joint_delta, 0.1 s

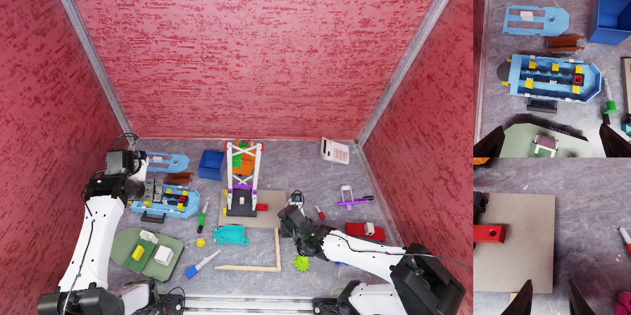R joints 42 76 32 -11 27 33, 277 -161 73, 68 0 -73, 1 -100 2, 36. L joints 8 69 69 -58 4 6, 298 334 229, 53 0 -85, 1 -100 0, 97. Camera -122 37 898, 65 1 -76, 2 -100 1

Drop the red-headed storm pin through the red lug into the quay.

R426446459529433386501
